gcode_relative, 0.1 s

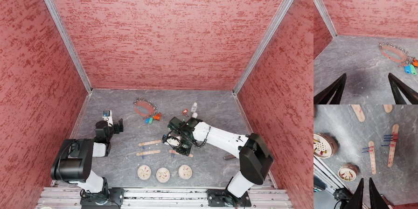R 203 -89 92, -1 1 -100, 93 -36 -1, 12. L 388 308 99, 93 -2 -37, 0 -100 7, 92. Camera -124 56 882, 63 -1 -77, 1 -100 1

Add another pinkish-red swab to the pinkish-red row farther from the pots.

T1 G91 G1 X-5.4 Y-1.4 Z0.9 A0.7 B-0.2 C3.9 S13.4
